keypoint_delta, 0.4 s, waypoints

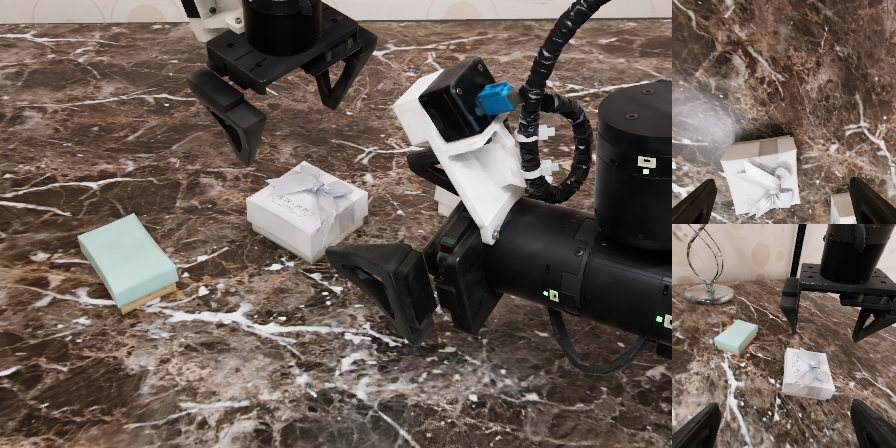R 33 288 353, -76 21 61, 58 -17 79, 95. L -42 308 497, -2 98 17, 70 -11 70, 95. Camera 397, 0 65 76, 100 1 0

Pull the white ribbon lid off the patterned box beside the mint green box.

R480486497495479501496470499 L513505492494519463510489446
